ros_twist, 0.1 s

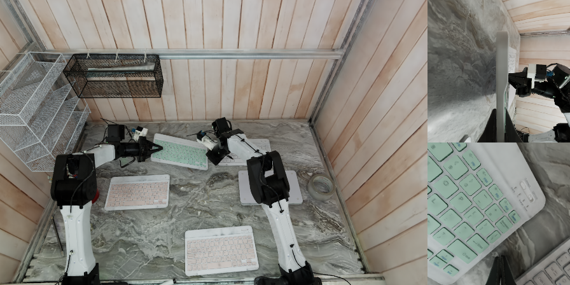R 518 -67 18, 28 36 -89, 78 -63 -1, 0. L 524 154 79, 28 -90 -34, 3 -35 94, 6. Camera -119 -60 908, 63 -2 -78, -2 -100 0

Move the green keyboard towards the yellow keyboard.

right_twist: {linear: {x: 0.000, y: 0.000, z: 0.000}, angular: {x: 0.00, y: 0.00, z: 0.00}}
right_gripper: {position: 0.000}
left_twist: {linear: {x: -0.005, y: 0.003, z: -0.003}, angular: {x: 0.03, y: 0.04, z: -0.03}}
left_gripper: {position: 0.000}
